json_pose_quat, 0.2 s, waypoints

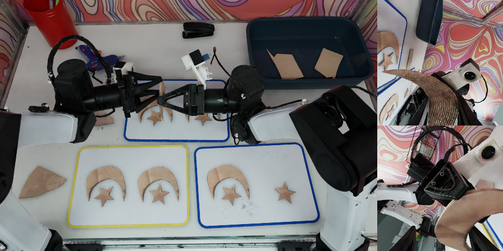R 327 55 168, -1 100 2, 47 2 -88, 66. L 371 75 160, 26 -96 -9, 27 -2 96, 36. Camera -11 -3 718, 45 0 -89, -1 -100 -1
{"right": {"position": [0.327, 0.055, 0.168], "rotation": [0.693, -0.679, -0.172, -0.172], "gripper": 0.066}, "left": {"position": [0.371, 0.075, 0.160], "rotation": [0.673, 0.714, 0.191, 0.002], "gripper": 0.036}}

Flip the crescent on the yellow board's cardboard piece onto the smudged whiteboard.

{"right": {"position": [0.331, 0.057, 0.158], "rotation": [0.694, -0.682, -0.163, -0.164], "gripper": 0.067}, "left": {"rotation": [0.674, 0.714, 0.191, 0.001], "gripper": 0.026}}
